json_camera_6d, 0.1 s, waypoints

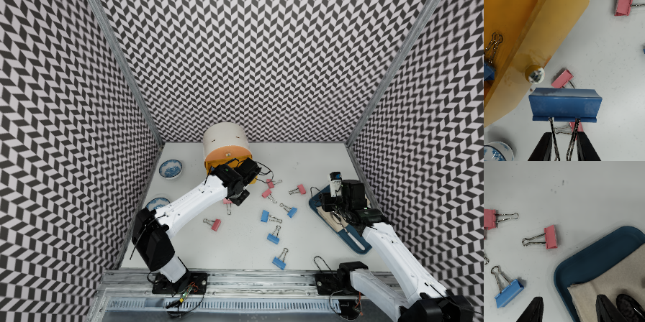R 350 146 813, -6 -10 99, 100 -8 5, 46. L -32 130 787, -5 27 96, 73 66 -14, 20. Camera 880, -1 -63 -78
{"right": {"position": [0.350, 0.146, 0.813], "rotation": [-0.074, -0.992, -0.106, 0.995, -0.080, 0.053], "gripper": 0.046}, "left": {"position": [-0.032, 0.130, 0.787], "rotation": [0.677, -0.699, 0.229, 0.734, 0.663, -0.145], "gripper": 0.020}}

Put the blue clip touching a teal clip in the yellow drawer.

{"right": {"position": [0.351, 0.147, 0.813], "rotation": [-0.073, -0.992, -0.105, 0.995, -0.079, 0.054], "gripper": 0.046}, "left": {"position": [-0.022, 0.072, 0.795], "rotation": [0.892, -0.433, 0.132, 0.452, 0.869, -0.203], "gripper": 0.005}}
